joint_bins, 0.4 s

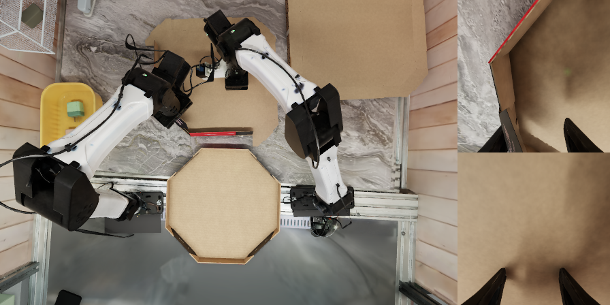R joints 35 139 119 -69 2 -56, 390 -39 15, 1 -1 -100, 100 1 1, 59. L joints -29 104 70 -56 0 -75, 281 146 39, 0 0 -100, 71 -70 0, 56. Camera 139 -13 739, 2 0 -100, -3 -100 0

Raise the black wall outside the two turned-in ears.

128 128 128 128 128 128 165 126 121 140 107 127 126 141
